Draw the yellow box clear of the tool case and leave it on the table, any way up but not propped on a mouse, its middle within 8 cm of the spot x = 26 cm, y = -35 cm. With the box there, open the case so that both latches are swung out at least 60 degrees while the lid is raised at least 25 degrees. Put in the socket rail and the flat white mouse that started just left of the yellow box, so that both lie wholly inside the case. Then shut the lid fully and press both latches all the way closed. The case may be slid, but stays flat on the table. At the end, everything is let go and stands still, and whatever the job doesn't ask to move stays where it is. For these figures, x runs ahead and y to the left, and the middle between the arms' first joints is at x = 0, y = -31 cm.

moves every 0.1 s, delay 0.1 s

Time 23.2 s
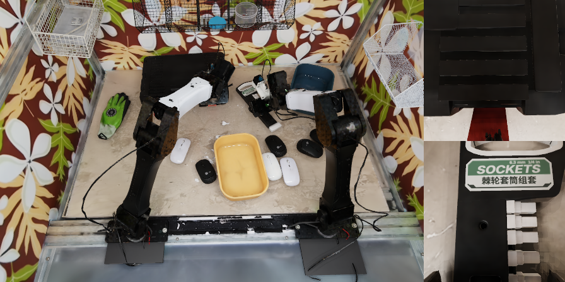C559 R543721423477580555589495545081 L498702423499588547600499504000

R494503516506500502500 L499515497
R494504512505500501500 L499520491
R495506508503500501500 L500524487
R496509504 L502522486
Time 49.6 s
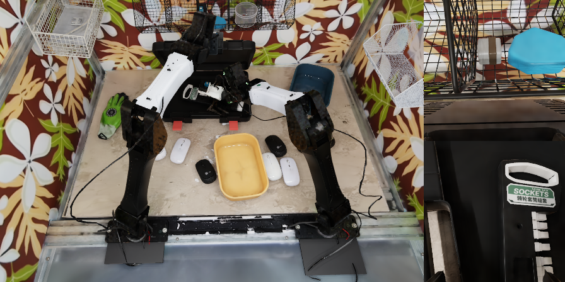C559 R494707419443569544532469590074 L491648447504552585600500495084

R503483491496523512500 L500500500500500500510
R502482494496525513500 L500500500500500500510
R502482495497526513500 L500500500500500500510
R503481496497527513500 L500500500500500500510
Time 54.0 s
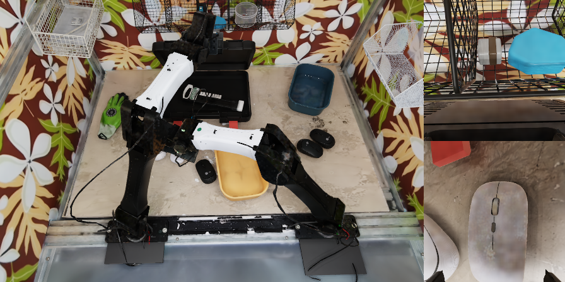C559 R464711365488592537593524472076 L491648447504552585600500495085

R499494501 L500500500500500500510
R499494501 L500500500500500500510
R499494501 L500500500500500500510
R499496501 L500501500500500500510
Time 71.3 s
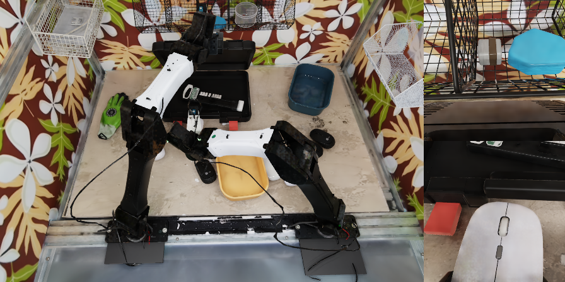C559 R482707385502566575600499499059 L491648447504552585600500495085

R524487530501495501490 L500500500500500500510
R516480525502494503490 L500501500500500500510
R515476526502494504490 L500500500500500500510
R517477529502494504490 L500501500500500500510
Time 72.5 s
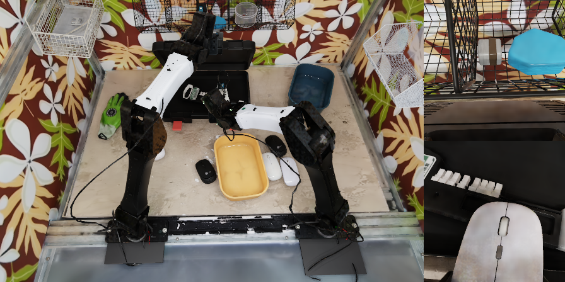C559 R505708411503568573600496499059 L491648447504552585600500495085

R511494533500496505490 L500500500500500500510
R507497530500495504490 L500500500500500500510
R509502532499496503490 L500501500500500500510
R510505534498495503490 L500501501500500500510
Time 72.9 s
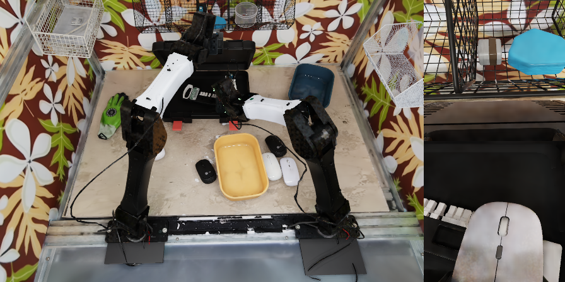C559 R512707421503569572600499497059 L491648447504552585600500495085

R504503527498495503490 L500501500500500500510
R503504528497495502490 L500500500500500500510
R501505529496495502490 L500500500500500500510
R498507534496495502490 L500500500500500500510
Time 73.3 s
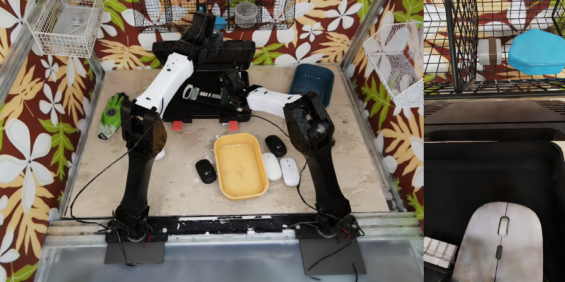C559 R516709432502570571600500496059 L491648447504552585600500495085

R499510534495494501490 L500500500500500500510
R501515529495495500490 L500501500500500500510
R502519523495495500490 L500501500500500500510
R500522516496495500490 L500500500500500500510
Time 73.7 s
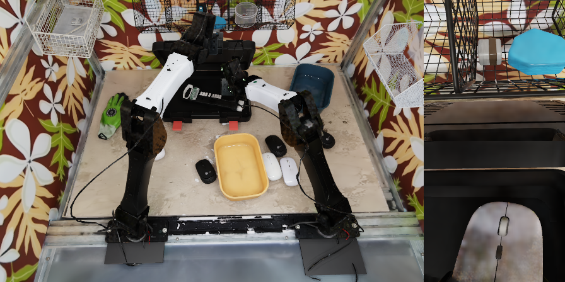C559 R517712445501572570600502497059 L491648447504552585600500495085

R497523514497495500490 L500500500500500500510
R495521509498495501490 L500500500500500500510
R494517505499495501490 L500500500500500500510
R496509502500496502490 L500501500500500500510
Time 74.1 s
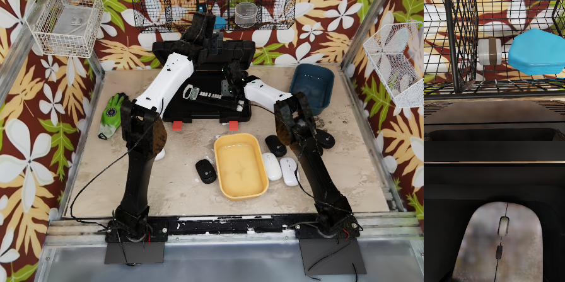C559 R517719448501574568600500498059 L491648447504552585600500495085

R495506502500496502490 L500500500500500500510
R496506501500496502515 L500501500500500500510
R496506501500496502515 L500500501500500500510
R496506501500496502512 L500500500500500500510
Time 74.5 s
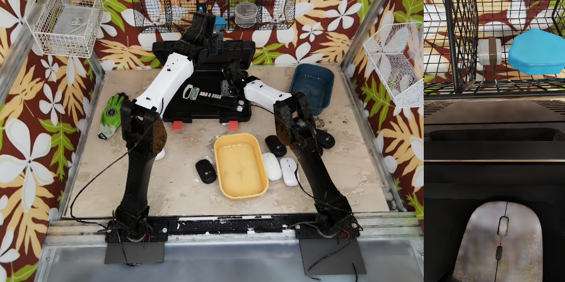C559 R517719449501573568600501498066 L491648447504552585600500495085

R497507500499497501500 L500501500500500500510
R498507499499497501500 L500501500500500500510
R499508498 L500500500500500500510
R500505498 L500500500500500500510
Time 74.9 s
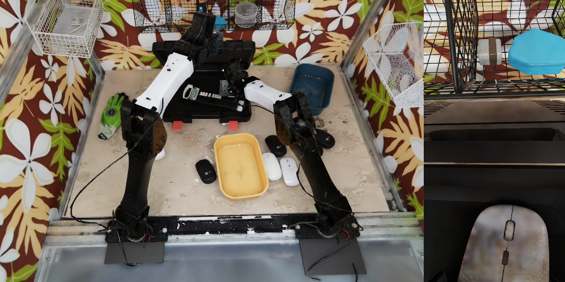C559 R516720449498573569600502501072 L491648447504552585600500495085

R501505498 L500500500500500500510
R501492491 L500500500500500500510
R501479485 L500501500500500500510
R500473472 L500500500500500500510
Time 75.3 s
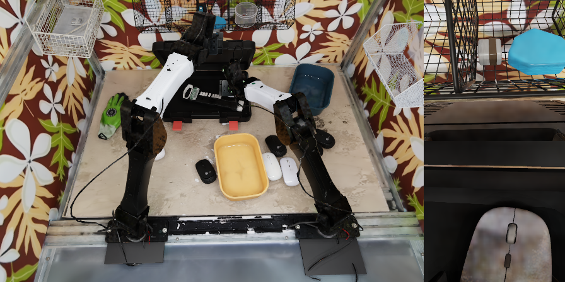C559 R516719449497572569600502502072 L491648447504552585600500495085

R498467461499501499500 L500500500500500500510
R496466467 L500500500500500500510
R490463468505501501500 L500500500500500500510
R488460468508502502500 L500501500500500500510
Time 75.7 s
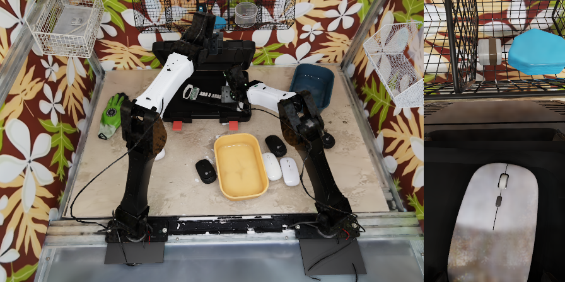C559 R517719438498576565600500503072 L491648447504552585600500495085

R490460466509502502500 L500500500500500500510
R492459464508502503500 L500500500500500500510
R496459465509502503500 L500501500500500500510
R500459466508503503500 L500501500500500500510
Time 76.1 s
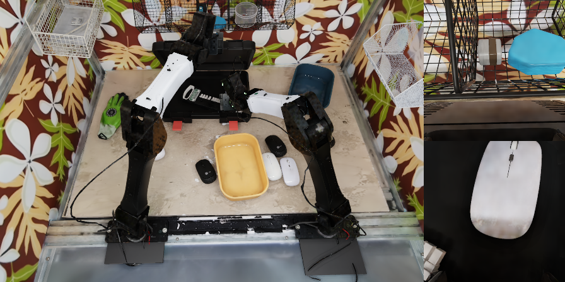C559 R516716426498575566600498504072 L491648447504552585600500495085

R503456468509504504500 L500500500500500500510
R504453470510504505500 L500500500500500500510
R505454470509504505500 L500500500500500500510
R503459481509504504500 L500500500500500500510
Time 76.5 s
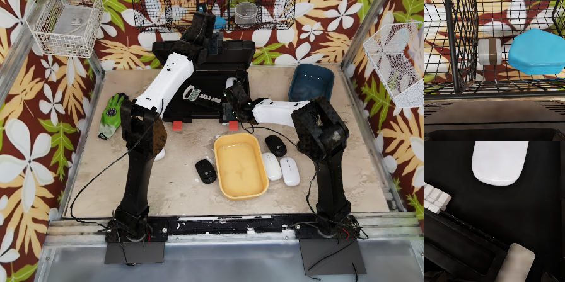C559 R519713412499575566600498504072 L491648447504552585600500495085

R501462485509504504500 L500500500500500500510
R502467487508504504500 L500500501500500500510
R503470485507503503500 L500500500500500500510
R502468488507503504500 L500500500500500500510
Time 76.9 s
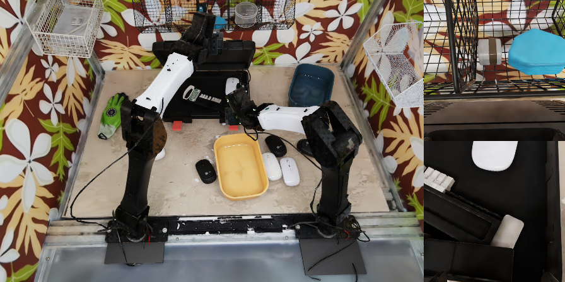C559 R521709404499574567600498504072 L491648447504552585600500495085

R500467491507503504500 L500501500500500500510
R500469494507503504500 L500501500500500500510
R500471494507503503500 L500500500500500500510
R500473493506503503500 L500501500500500500510
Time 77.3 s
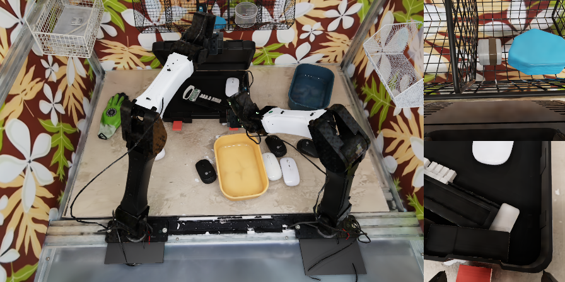C559 R521707401498574568600499504072 L491648447504552585600500495085

R500473493506503503500 L500500500500500500510
R500473494506503503500 L500500500500500500510
R500474496506503502500 L500500500500500500510
R500476499506503502500 L500501500500500500510
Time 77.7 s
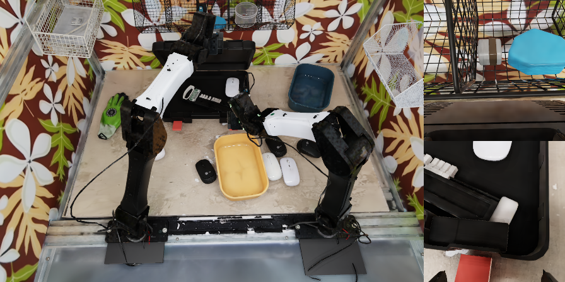C559 R522706399498573568600500504072 L491648447504552585600500495085

R500477500506503502500 L500501500500500500510
R500477500506503502500 L500501500500500500510
R500477501506503502500 L500501500500500500510
R499476501506503503500 L500500500500500500510
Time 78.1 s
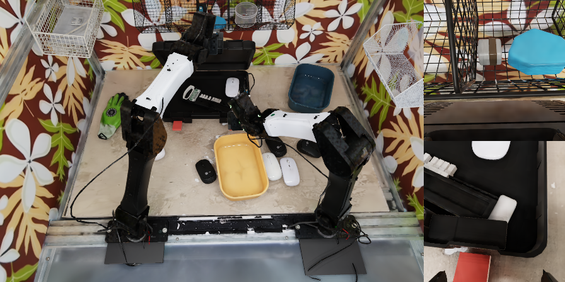C559 R522706398498573568600499503072 L491648447504552585600500495085

R499479501505502503500 L500500500500500500510
R500486501503502502500 L500501500500500500510
R500495501 L500500500500500500510
L500500500500500500510
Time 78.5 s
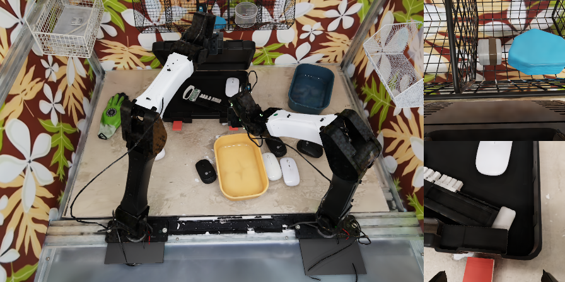C559 R522700399498569572600502501072 L491648447504552585600500495085

L500500500500500500510
L500500500500500500510
L500500500500500500510
L500500500500500500510
L500500500500500500510
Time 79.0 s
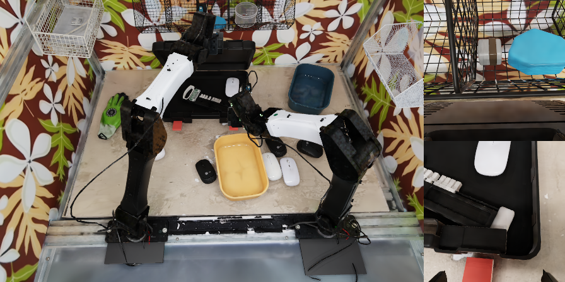C559 R522700399498570572600502501072 L491648447504552585600500495085

L500501500500500500510
L500500500500500500510
L500500500500500500510
R499502500 L500500500500500500510
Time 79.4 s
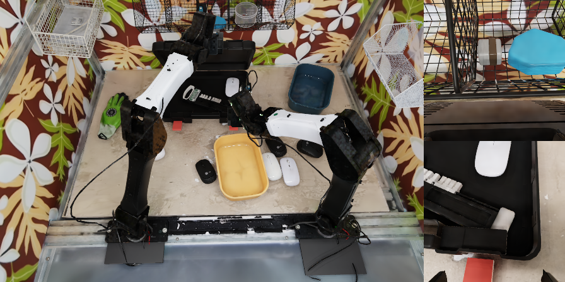C559 R522699399498569572600502501072 L491648447504552585600500495085

R500503500 L500501500500500500510
R500503500 L500501500500500500510
R500503500 L500501500500500500510
R500503500 L500500500500500500510
R500502500 L500501500500500500510
L500501500500500500510
L500501500500500500510
L500500500500500500510
R512500498497500506483 L500504494501500500510
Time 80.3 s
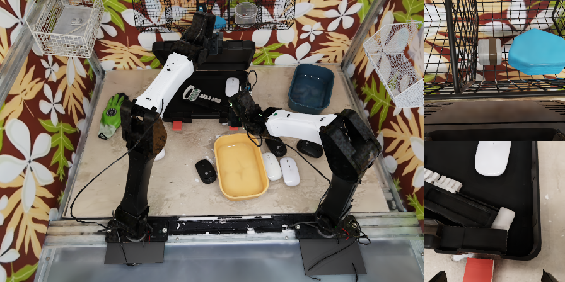C559 R522700399498570572600502501072 L491648447504552585600500495085

R524499496493500512483 L500508487502501500510
R535499493490500518491 L499512480502501500510
R540492493490501521500 L498514478502500500510
R535489490490500524500 L498515477502500501510
